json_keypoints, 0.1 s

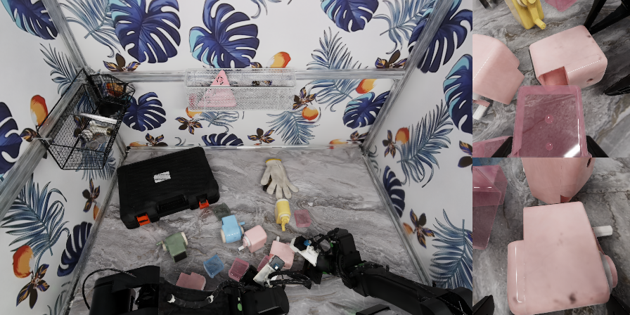R 206 -141 31, 33 71 -63, 89 -46 -5, 92. L 157 -32 66, 70 -34 -63, -58 -78 -22, 54. Camera -96 56 872, 67 -1 -74, -2 -100 0
{"right": {"points": [167.2, -226.0, 106.7, 156.7, -115.5, 34.4, 256.1, -166.8, 28.5]}, "left": {"points": [73.3, 8.9, 141.9, 135.2, -61.4, 58.3, 178.4, -3.4, 74.3]}}

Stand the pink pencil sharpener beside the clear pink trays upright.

{"right": {"points": [178.2, -214.6, 95.1, 178.9, -103.2, 23.4, 275.3, -160.8, 22.7]}, "left": {"points": [72.5, 16.5, 157.6, 154.1, -43.7, 91.3, 173.9, -19.8, 102.2]}}
